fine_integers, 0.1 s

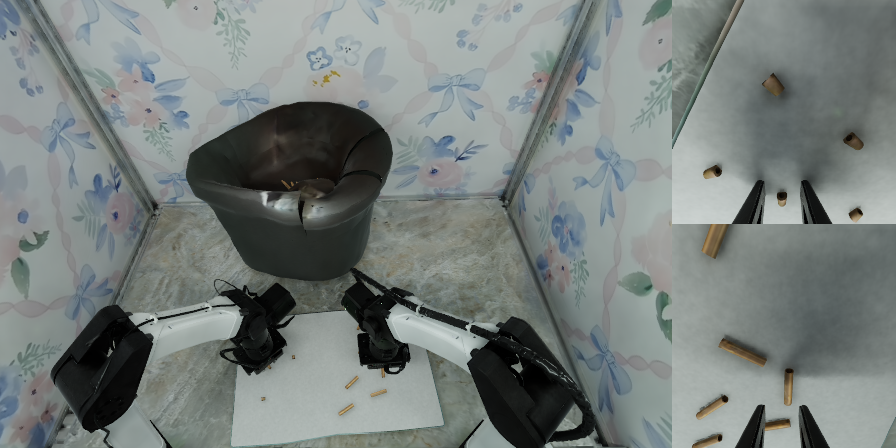R 205 -136 44, 3 1 -100, 7 -100 0, 24. L 217 126 16, 0 0 -100, 66 -75 0, 25. Camera -115 -73 876, 66 3 -75, 0 -100 -4
20467,-13600,4402,-31350,-1052,-450,2399,21693,12617,1595,-29353,-11141,34,2540

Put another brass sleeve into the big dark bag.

20237,-14038,3542,-31365,-776,-31,2488,21693,12617,1597,-29329,-11163,28,2550
